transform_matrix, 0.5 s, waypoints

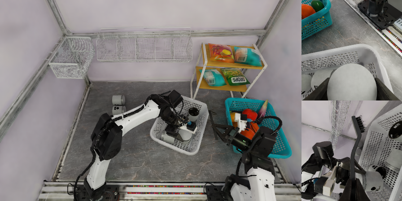R 233 -238 231, 70 71 -13, 15 -32 -94, 8. L 233 -112 161, -30 -63 -72, -82 56 -15, 65. Camera -120 39 852, 63 2 -78, 1 -100 -2
right matrix: 0.701 0.150 0.697 0.233 -0.634 -0.316 0.705 -0.238 0.326 -0.937 -0.126 0.231; gripper: 0.008
left matrix: -0.495 -0.815 -0.300 0.233 -0.541 0.560 -0.628 -0.112 0.680 -0.149 -0.718 0.161; gripper: 0.065

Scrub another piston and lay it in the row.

right matrix: 0.733 0.166 0.660 0.226 -0.598 -0.308 0.740 -0.229 0.326 -0.937 -0.127 0.228; gripper: 0.000
left matrix: -0.572 -0.790 -0.221 0.228 -0.425 0.516 -0.744 -0.086 0.702 -0.331 -0.631 0.250; gripper: 0.050
